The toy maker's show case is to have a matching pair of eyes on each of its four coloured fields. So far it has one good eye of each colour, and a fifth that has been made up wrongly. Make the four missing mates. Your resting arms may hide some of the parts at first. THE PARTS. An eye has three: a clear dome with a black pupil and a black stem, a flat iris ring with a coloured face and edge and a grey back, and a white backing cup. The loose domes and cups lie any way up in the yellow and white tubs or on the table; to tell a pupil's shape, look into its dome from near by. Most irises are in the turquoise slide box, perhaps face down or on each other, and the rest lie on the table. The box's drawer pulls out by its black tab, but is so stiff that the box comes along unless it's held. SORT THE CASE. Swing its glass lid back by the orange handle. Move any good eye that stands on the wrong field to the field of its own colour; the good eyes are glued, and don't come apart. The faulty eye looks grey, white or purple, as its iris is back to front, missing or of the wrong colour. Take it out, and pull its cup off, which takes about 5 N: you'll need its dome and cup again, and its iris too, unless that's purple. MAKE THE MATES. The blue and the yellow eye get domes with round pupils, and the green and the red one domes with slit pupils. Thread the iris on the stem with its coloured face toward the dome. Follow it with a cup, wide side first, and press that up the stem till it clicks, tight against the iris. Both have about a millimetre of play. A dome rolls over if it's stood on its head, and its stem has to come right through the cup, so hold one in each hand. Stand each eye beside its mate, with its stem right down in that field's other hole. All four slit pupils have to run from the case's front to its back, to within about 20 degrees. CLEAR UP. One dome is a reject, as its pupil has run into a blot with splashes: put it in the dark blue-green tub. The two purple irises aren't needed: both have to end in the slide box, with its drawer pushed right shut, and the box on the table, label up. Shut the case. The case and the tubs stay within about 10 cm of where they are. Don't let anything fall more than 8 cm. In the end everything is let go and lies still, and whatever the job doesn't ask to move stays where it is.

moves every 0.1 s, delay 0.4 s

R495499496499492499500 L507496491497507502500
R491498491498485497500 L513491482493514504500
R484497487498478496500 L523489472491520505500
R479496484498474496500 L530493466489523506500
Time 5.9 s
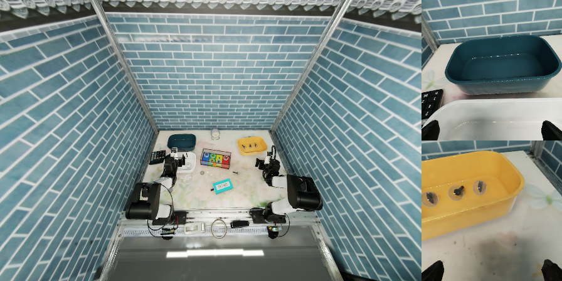C551 R601709371512546588599501486093 L435696373492534594599511504094

R479499488498478497500 L524504474489518505500
R476501487497478497500 L527513473487517505500
R474502485496478497500 L530514471487517505500
R477501485497480498500 L531507471490517504500
R477500484498480498500 L532504470492517504500
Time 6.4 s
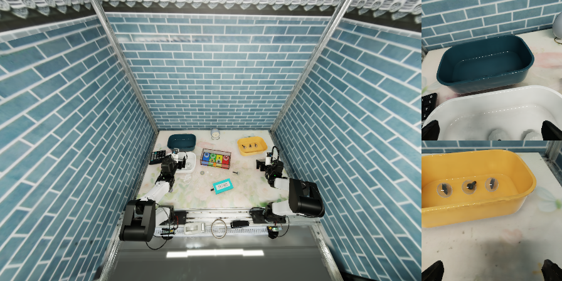C551 R599708368500547588600497502093 L440691366506538592598514488094

R475502483497480498500 L532507469491517504500
R474502482497479498500 L534510467491517505500
R473501481497479498500 L534510466491516505492
R473501481497479498500 L533511466491516505492
R473500482498479498500 L532513466491515505484
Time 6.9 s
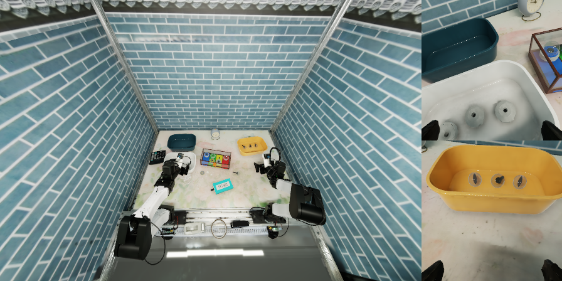C551 R593708364482550585597494524093 L451694356521549584593516468094

R479498487499484499500 L519510477494509504484
R478497488499484499500 L519509478494509504484
R476495488499483499500 L521510476494509504484
R473494486500481499500 L528511471493512504484
R478492490501485499500 L520507479495508502484
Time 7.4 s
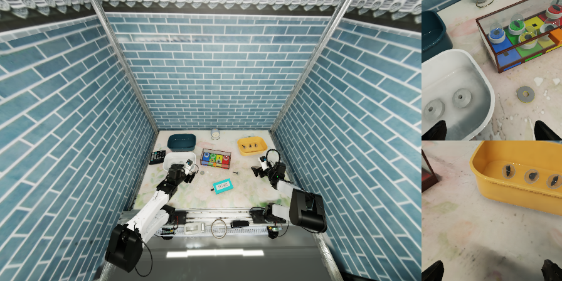C551 R585709358466554577589492544093 L465697343537559572583515446077

R477493489500484499500 L518507480495507502484
R474493487500482499500 L521508479495508502486
R472493486500481499500 L527510475494510503493
R469494483499479499500 L529513473492512504500
R467494481499478499500 L529513474492512504500
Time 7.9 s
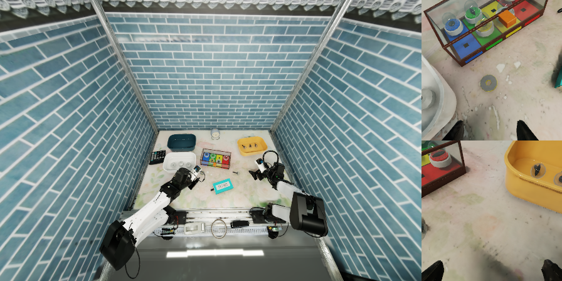C551 R579710353456557569581491558093 L475702333544566561572514432046

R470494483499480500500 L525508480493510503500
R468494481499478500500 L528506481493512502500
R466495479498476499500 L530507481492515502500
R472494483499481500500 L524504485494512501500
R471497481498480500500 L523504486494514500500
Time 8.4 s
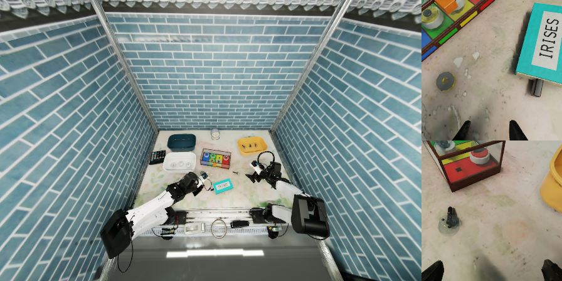C551 R569710348444560557566490574093 L486708322550574545557510419036

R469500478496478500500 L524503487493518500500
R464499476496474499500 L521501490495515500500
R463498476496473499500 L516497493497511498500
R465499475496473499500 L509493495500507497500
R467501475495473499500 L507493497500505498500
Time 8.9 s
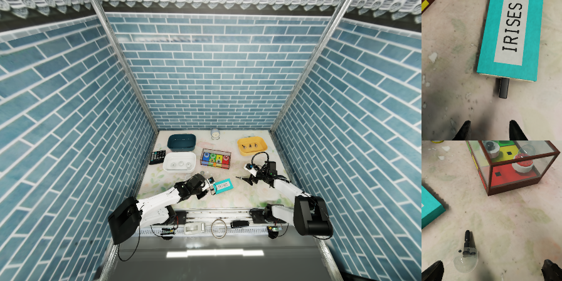C551 R561710343436563544549489587093 L493713316551581531546505411036

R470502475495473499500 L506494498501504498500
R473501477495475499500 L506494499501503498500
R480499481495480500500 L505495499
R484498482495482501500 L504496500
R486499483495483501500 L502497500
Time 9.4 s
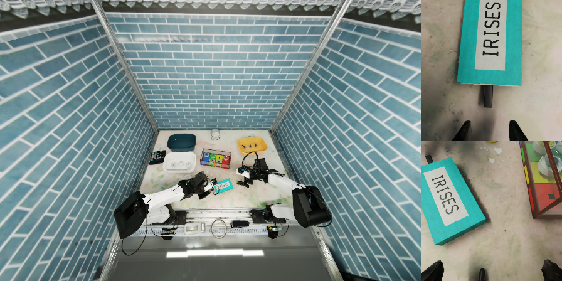C551 R547711336429568520518491598093 L497715314552583521536501407036

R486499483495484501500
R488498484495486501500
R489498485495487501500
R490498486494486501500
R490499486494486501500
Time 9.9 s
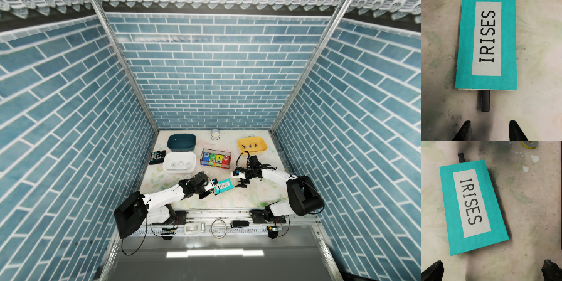C551 R540713331430571499491493599093 L498713313554582520534501406036

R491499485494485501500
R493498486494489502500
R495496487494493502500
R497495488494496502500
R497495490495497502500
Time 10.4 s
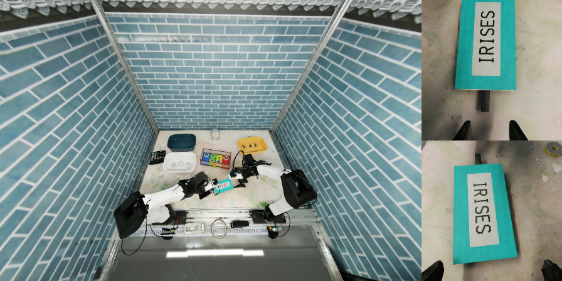C551 R536714330433573487476494597093 L498713313554581520534501406036

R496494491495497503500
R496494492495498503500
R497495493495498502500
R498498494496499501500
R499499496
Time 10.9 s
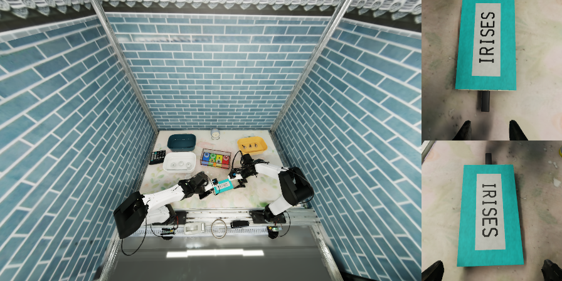C551 R535715328434573483470496595093 L498713313555581520534501406036

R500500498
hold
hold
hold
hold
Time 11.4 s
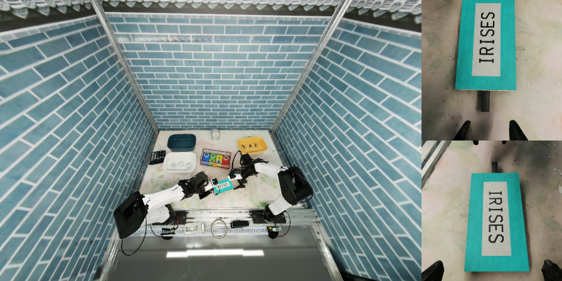C551 R535713326433571478468499595093 L498713313555581520533501406036

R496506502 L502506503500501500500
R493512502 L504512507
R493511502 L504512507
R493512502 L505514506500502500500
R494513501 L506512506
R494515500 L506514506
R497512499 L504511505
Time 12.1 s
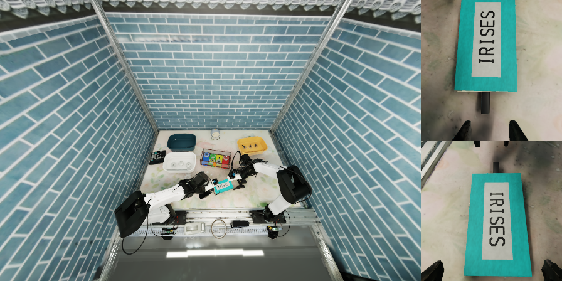C551 R534714326434571477467500594093 L499714314554582520533501406036

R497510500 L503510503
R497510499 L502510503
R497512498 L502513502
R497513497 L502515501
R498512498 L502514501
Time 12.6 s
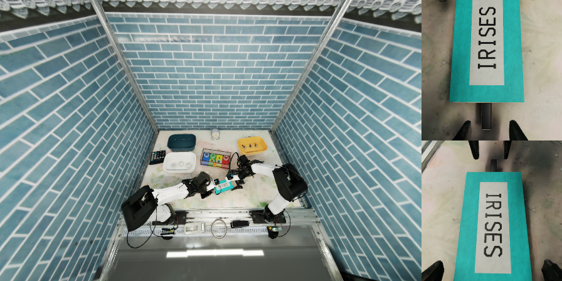C551 R531718327433571477466499594093 L501718315554582519532501405036

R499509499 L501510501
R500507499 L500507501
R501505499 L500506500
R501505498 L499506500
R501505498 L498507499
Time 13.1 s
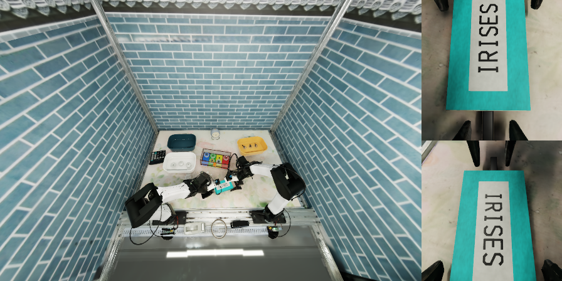C551 R530721326433571477466499594093 L502721316554582519532501405036

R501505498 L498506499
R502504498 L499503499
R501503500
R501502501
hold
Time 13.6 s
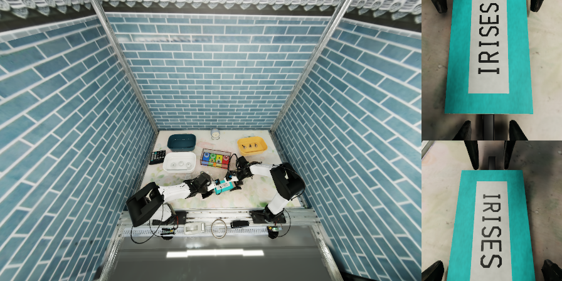C551 R529721326433571477467499594093 L502722316555582519532501405036

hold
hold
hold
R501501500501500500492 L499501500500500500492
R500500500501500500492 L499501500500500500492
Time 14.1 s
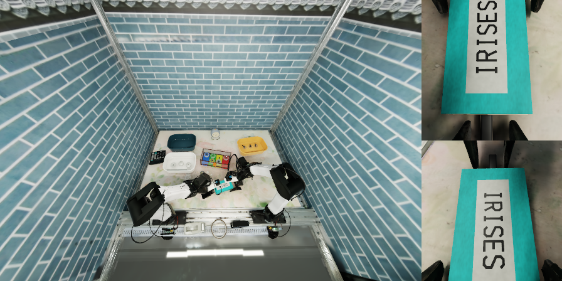C551 R529722326433571477468500595093 L502722316555581519531501405036

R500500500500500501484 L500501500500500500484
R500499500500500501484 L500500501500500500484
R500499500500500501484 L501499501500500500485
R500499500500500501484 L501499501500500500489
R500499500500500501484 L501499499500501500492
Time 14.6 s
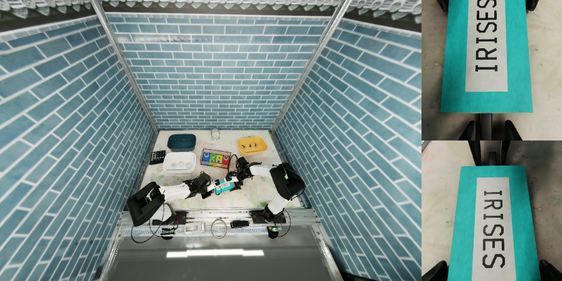C551 R530722326433571478468499595084 L502723316555582518531501405026

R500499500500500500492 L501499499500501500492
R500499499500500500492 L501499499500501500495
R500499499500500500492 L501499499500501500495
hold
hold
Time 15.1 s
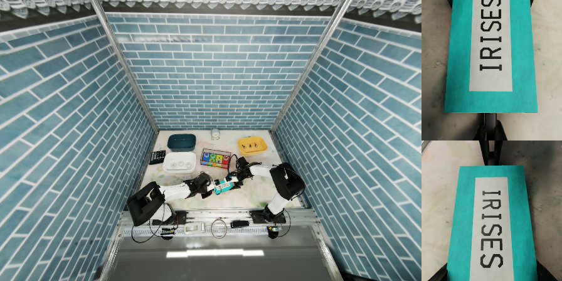C551 R530722326433571478468499595071 L502723316555582519532501405009

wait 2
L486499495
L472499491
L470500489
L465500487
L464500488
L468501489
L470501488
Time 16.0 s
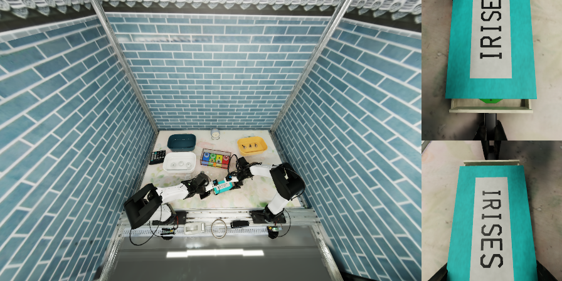C551 R529722326433571478468499595071 L497723315555582519531501405009

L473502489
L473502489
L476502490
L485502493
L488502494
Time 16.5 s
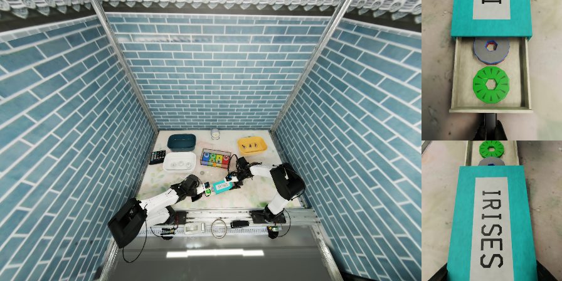C551 R529722326433571478468499595071 L485722311555581519531501405009

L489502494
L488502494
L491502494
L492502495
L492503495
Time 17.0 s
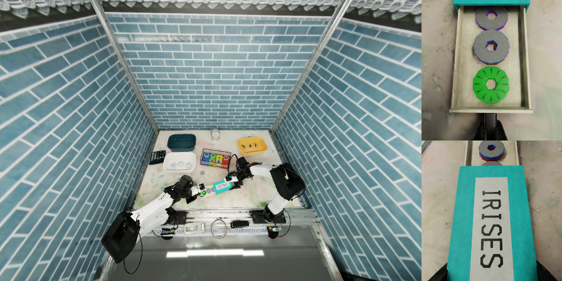C551 R529722326433571478469499595071 L478722309555581518531500405009

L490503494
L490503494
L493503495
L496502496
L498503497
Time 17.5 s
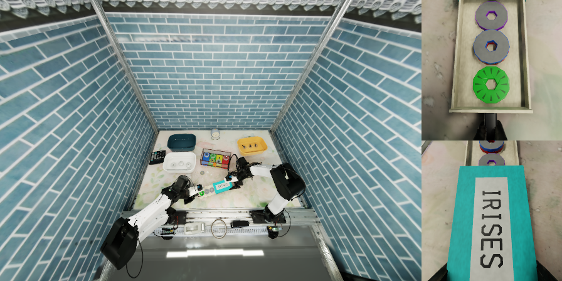C551 R529722326433571478469499595071 L475722308555581518531500405009

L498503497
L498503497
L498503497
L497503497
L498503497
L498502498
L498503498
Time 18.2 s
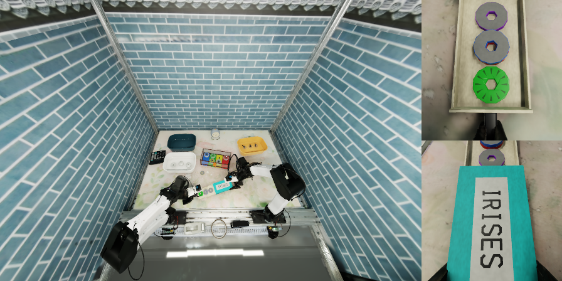C551 R529722326433571478469499595071 L473722307556581518531500405009

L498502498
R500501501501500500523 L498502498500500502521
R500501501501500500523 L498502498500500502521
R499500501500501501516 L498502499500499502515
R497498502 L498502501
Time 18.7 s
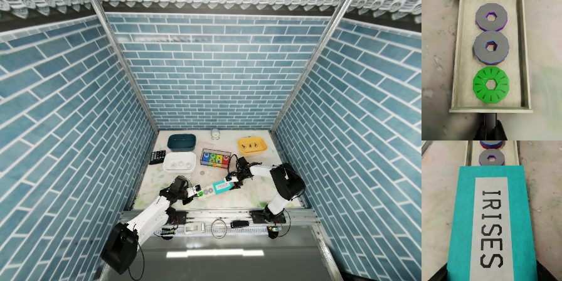C551 R529722326433571478468499595071 L473722307556581518531500405009

R496497501499502503500 L499501502
R496497501499501502500
R501490502 L497491500
R505482503498501502500 L494482499
R508474505 L492474498
